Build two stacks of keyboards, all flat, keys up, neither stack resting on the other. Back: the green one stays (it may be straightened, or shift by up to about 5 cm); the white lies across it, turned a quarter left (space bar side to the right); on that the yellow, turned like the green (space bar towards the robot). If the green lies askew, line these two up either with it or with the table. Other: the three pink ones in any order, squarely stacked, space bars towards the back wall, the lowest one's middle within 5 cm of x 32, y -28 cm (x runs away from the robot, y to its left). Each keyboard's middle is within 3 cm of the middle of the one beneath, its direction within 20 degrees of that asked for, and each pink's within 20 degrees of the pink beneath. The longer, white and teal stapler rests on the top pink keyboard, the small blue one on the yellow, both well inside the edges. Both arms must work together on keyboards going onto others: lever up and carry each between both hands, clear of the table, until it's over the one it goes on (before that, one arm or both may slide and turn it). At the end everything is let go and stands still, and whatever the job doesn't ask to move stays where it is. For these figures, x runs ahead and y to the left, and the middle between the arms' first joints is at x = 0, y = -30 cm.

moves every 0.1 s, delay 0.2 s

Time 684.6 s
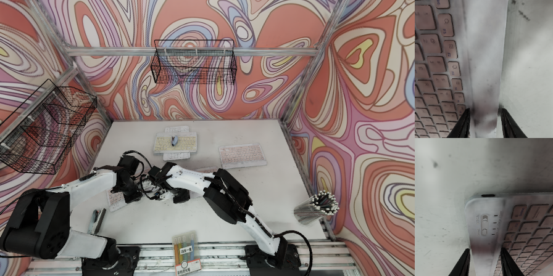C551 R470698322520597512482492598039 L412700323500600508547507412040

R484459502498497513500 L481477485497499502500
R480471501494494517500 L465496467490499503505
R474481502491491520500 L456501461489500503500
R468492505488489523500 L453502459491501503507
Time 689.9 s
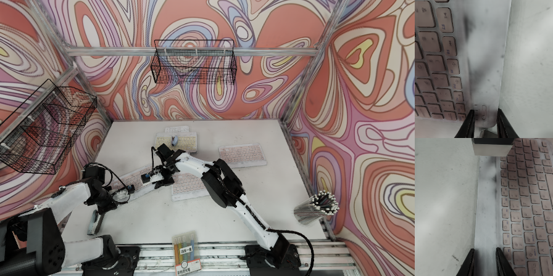C551 R429699334436572474450487586026 L388701312497599509548510413026

R508502494503502495500 L505498493503499501500
R507477496509503500500 L504490495509499504500
R509485495508503498500 L505490493507499504500
R508494498506503496500 L502490496504499503500
R504496506506504496500 L498493503502499503500
R504498506505504496500 L498495504502500503500
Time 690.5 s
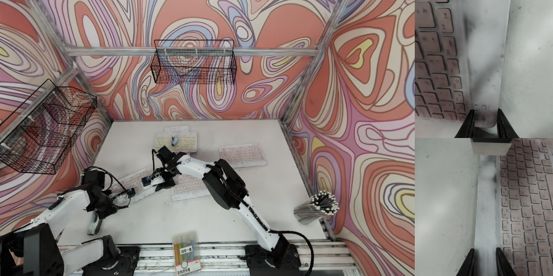C551 R431698330435572474449485585026 L390700308496599512548513413026

R504497506504504496500 L498494505502500502500
R504496506504504496500 L498494506503500502500
R504496506504504495500 L498494506503500502500
R504496506504504495500 L498494506503500502500
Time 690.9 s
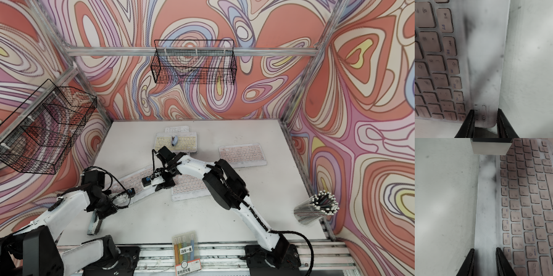C551 R431698330435571475450484585026 L390700308495599512548513413026

R504496506504504496500 L498494506503500502500
R504496506504503496500 L498495505503500502500
R504496505503503497500 L498495505502500502500
R503498503501502497500 L498496504
R503500501 L498498503
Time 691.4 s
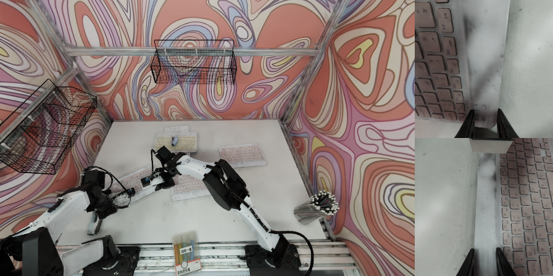C551 R431697331436574478450483585026 L390699309495599514548515414026

R502501500 L498500500
R502501500 L498500500
hold
hold
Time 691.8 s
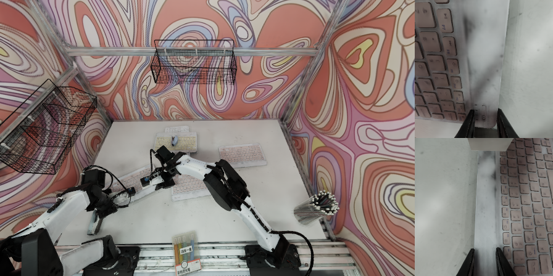C551 R431697331437575479451482585026 L390698309495599514548515413026

hold
R501502500
hold
hold
L498501499
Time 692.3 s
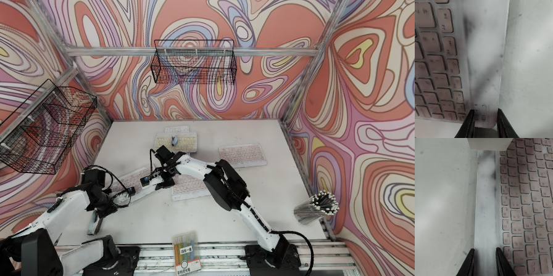C551 R431697331437575480451482585026 L391698309495599514548515413026

R501502499 L498501499
R498486502 L497484505501500500500
R495470504498500501500 L495468510502500500500
R508461501497501501500 L506466510500501499500
R523461494495502501500 L518473505496503497500
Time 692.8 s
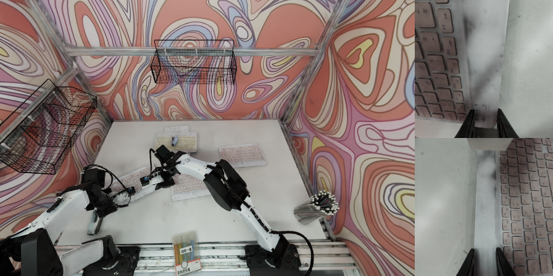C551 R431695332438576480451483586026 L390696310495599514547515413026

R544477485494505500500 L538490498494505496500
R556486483495507500500 L550499497495506496500
R559492485497507502500 L554501502497506498500
R555493490500507504500 L552499508500505499500
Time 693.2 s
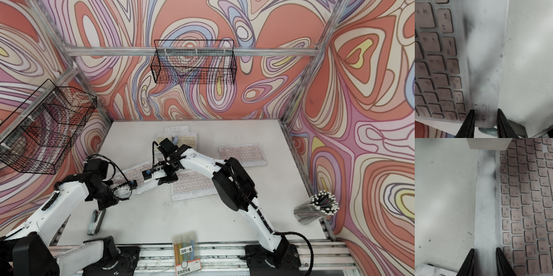C551 R440686332438577482457486589026 L398688313498599512541512410026

R552494493501507505500 L550498510501505500500
R551495493502507506500 L550498511502505501500
R552496494502507506500 L551499511502505501500
R553497494503507505500 L552499512502505500500
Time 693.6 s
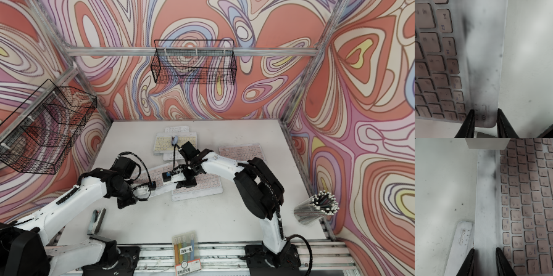C551 R461686328438578487467490594026 L417688314501600510531509405026

R552497494503507505500 L552499512502505500500
R552498493503507505500 L552499511501506500500
R552498493502507505500 L553499510501506500500
R553499493502507504500 L554499510501506500500
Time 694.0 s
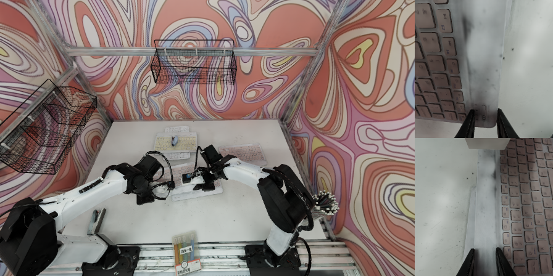C551 R481686326437577495478489597026 L435688317502599510519510402026

R544505494502505504500 L546505508500504500500
R536511494502504504500 L537512506500503500500
R518525493499501503500 L517523498498500501500
R506534493497499502500 L501531492497498502500
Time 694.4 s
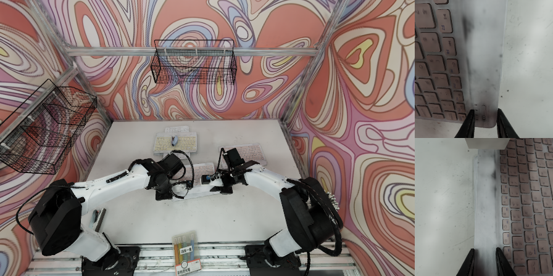C551 R499687325436577503489487599026 L453689321503599511509511401026

R497531495496498502500 L493528493496497502500
R496527495496498502500 L492526493495497501500
R498520495497499501500 L494519496497499501500
R499517495 L494516496
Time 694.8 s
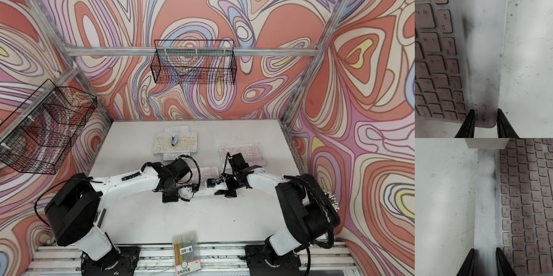C551 R502695324436577502490489599026 L456696320502600509508509401026

R499514494498500501514 L494514496498499501514
R499514493497500501506 L494513494497499501507
R498508493498499501508 L494508492496499501509
R498503495 L493504488494499501500
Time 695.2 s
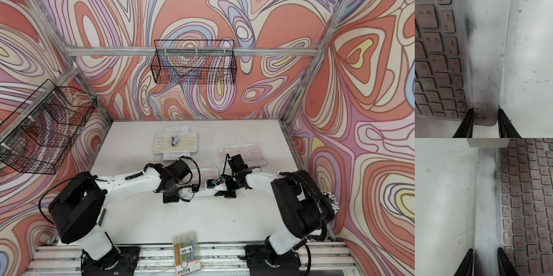C551 R502697324436577501490490599033 L456698322502599511509511401033

R496478500503499502511 L498479493497499498511
R494453507507499503509 L503454497499500495508
R503459514506499501506 L513460503498499493506
R511472521504498500500 L519478504495499493500
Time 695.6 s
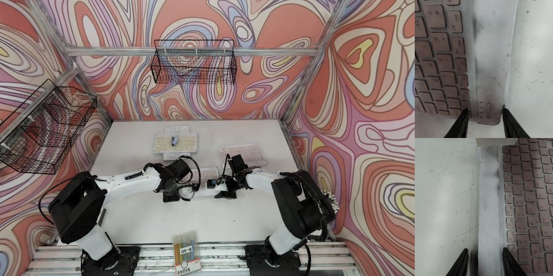C551 R503696323437578500491493599043 L457696323502599513509513401044

R530492525501498495500 L528501507492500491500
R543501525500496491500 L538511510490500489500
R548499529502495489500 L549508516491501484500
R548496532505494489500 L557502522493501480500
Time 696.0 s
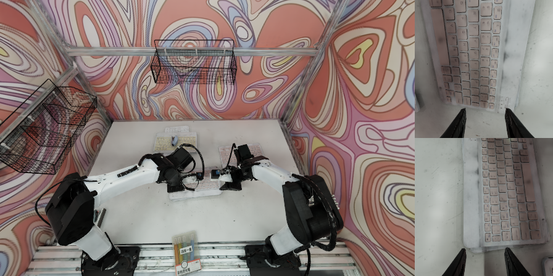C551 R511688331441581504496492600047 L465686330510598519510518402047

R548497532505493489505 L561500525495502477505
R549500532504493488505 L562502526495502477505
R550502533503493488505 L562504525494503477505
R549502534503493488500 L563504525494504477500
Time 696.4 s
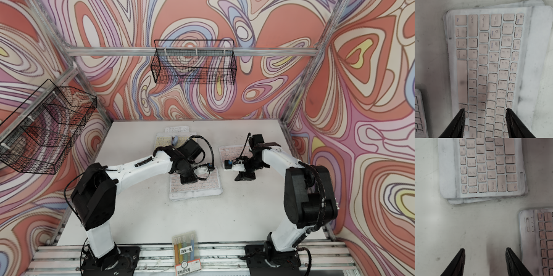C551 R529687342453588505497492600050 L481685341525595519512516402050

R549503534503494488500 L563504526495505477500
R549504535503494488500 L563504526495506477500
R549506536503494488500 L563505526495507477500
R550507537503494488500 L563506525495507477500
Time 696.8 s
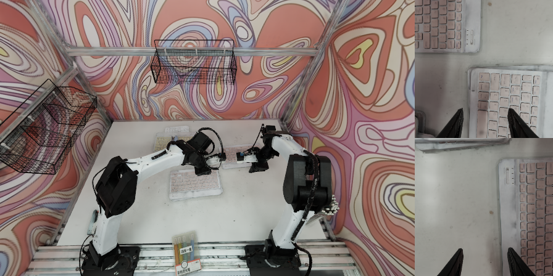C551 R548687353467594505496493600054 L500685352543588519513515402053

R541508531503494489500 L553508519495507480505
R532509526503495491500 L545509513495507483505
R514520512500494496500 L526523500493506489500
R502532503499494499500 L512537492492505494500
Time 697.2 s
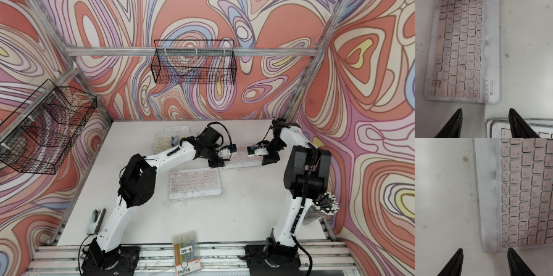C551 R566688363480598506496493600054 L517686363559579519512515402056

R495529501499495501500 L504534487491504496500
R493521504502495502500 L503528487492504497500
R493511510504496502500 L503519489493504497500
R493507512505496502500 L504514490494504497500
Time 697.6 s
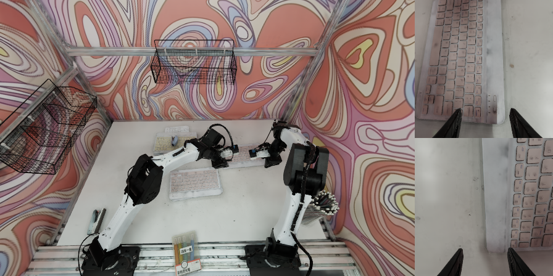C551 R569694362484599500494499600054 L521691364562576517511513401058

R493507511505496502500 L503514489493504497500
R493507511505496503500 L503514489493504497500
R493507509504496503500 L502513490494503497500
R493506506503497503500 L500511492495502498500
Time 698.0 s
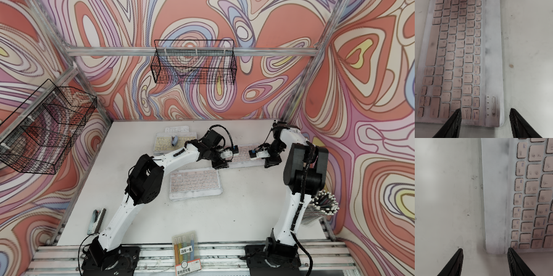C551 R570694363485599502494497600054 L522692364563576516510512401058

R494503503502498502500 L500505495497501499500
R495501501
R496499501 L501498500
R497498500 L501498501
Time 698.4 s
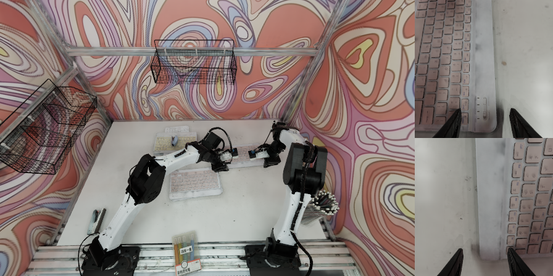C551 R569696364483598504491495599054 L522696361565576511509507401058

R498498500 L500498501
hold
hold
hold
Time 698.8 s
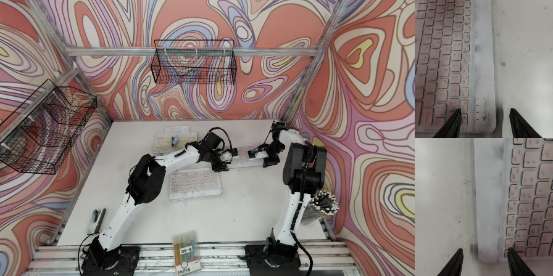C551 R568697364482598504491494599054 L522695361565575510508506401058

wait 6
R502503500500499500500 L501502501
R504507502 L502506500501499500500
R504512502 L502511500
R503516502 L502515500
R503520502 L501520499
R503523501 L500524498
R503522501499499501494 L500526497499499502494
R503521501500499501494 L500526497499499502494
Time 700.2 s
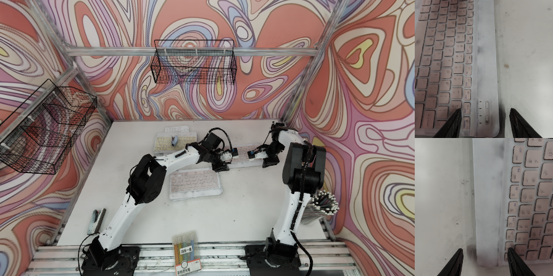C551 R568699365482598505490494599054 L523697362566574512509508401058

R503518500499499501488 L500519497499500501488
R502517498498499500488 L498518496498500502488
R502518497497499500488 L497520494497500503488
R502520494496500500488 L497522492497500503488
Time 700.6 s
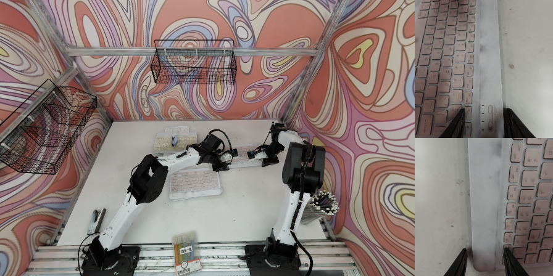C551 R568699366482598507489491599041 L523699364567573514510509401046

R503519493495500500488 L497520492497500503488
R503516493496500500488 L496519492496500504488
R503518493496500500488 L495521492496500504488
R503519492496500500494 L495522493496499504488
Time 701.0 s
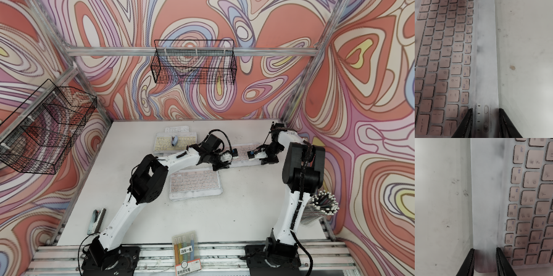C551 R568699367482598508489490599027 L524698364568572514510510401030

R503500494503500500494 L496497494503499503488
R503481496510500500494 L497472495510498502494
R502486494508499501504 L495481495509498504494
R502491496505499501500 L494491497506498505494
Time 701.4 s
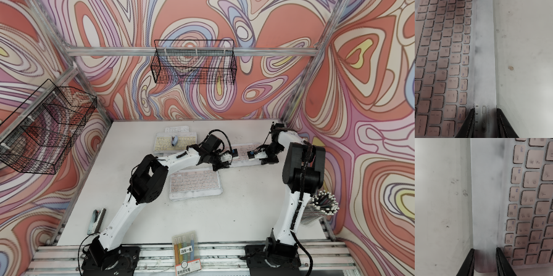C551 R568699366482598509490489599026 L524698363568572514509511401026

R504493503505498501500 L496494503506498504504
R503495503504499500500 L496495503505498504500
R503495503503499500500 L496495503504498504500
R503494502503499500500 L495495503504498503500
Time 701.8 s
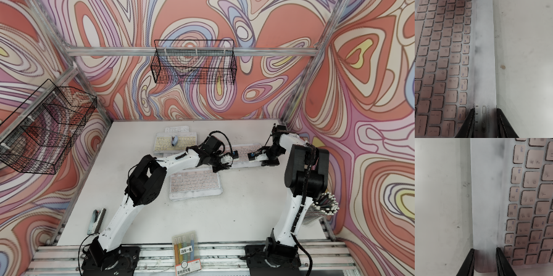C551 R568699364481597511490486599026 L523697361567573515508513401026

R503494502503499500500 L495495503504498503500
R503494502 L496495502504498503500
R503494502 L495495502504498503500
R503494501 L496495502503498503500
R504494501 L496496503503499502500
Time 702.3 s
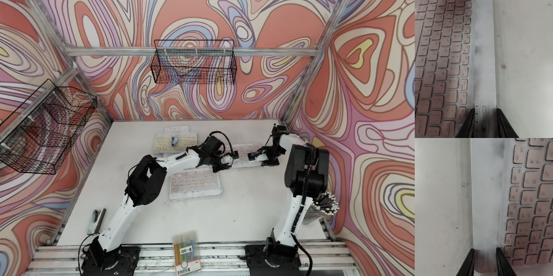C551 R567699365480597512490485598026 L523697361566573516509514401026

R504496500 L497498502
R504498499 L498501501
R503500499 L497503500
R503501499 L498503500
